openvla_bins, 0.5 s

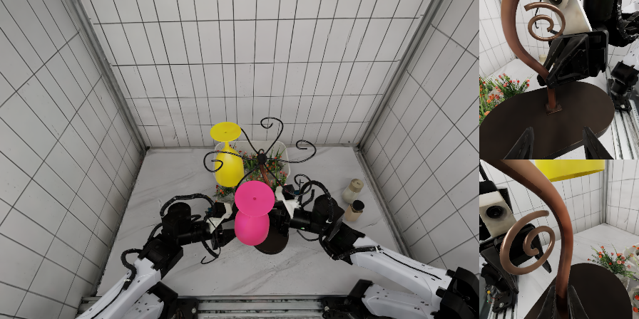R 66 154 703, -95 -16 28, 32 -56 77, 10. L -2 190 696, 94 -9 32, 29 72 -64, 45. Camera 905, -2 -66 -75

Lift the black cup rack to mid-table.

128 128 128 128 128 128 0 156 125 141 126 127 125 120
